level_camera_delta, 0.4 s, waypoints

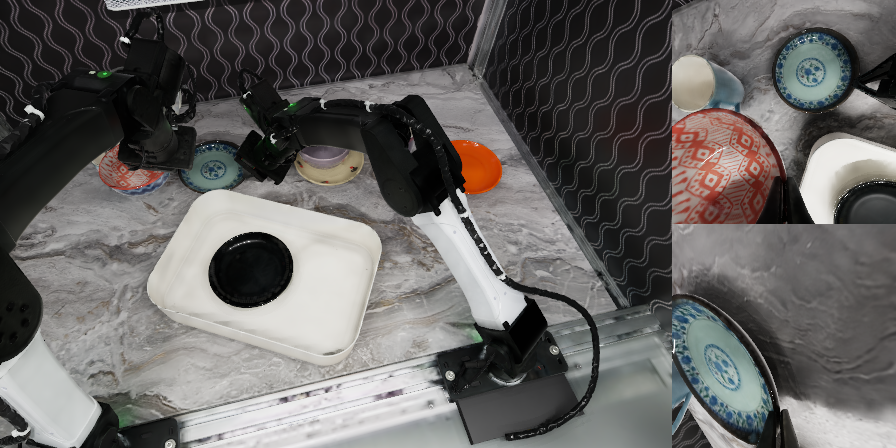R -183 696 584, -56 81 18, 76 59 -29, 4. L -278 539 481, -19 89 42, 98 20 2, 4. Camera 723, 0 84 55, 100 0 0

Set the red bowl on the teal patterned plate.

R484500505504495507496 L499486500507499503496
